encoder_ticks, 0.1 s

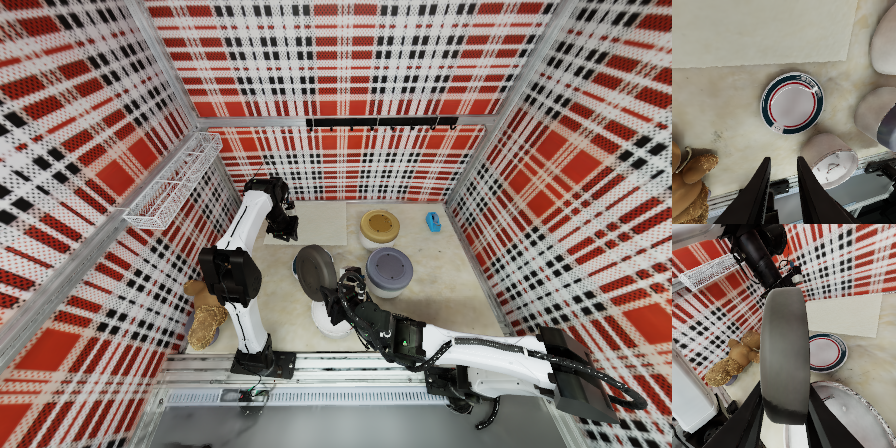R joints 79 83 50 17 30 33, 173 105 241, 67 70 -25, 59 -70 -40, 36. L joints -1 111 111 -88 12 -1, 368 266 191, 2 -21 -98, 1 -98 21, 29. Camera -49 62 796, 64 6 -77, 8 -100 -1
2944,2995,2615,2239,2395,2420,36,2039,3315,3314,1043,2184,2032,29

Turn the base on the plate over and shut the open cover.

2991,2949,2515,2360,2486,2753,0,2039,3318,3288,1050,2186,2033,30
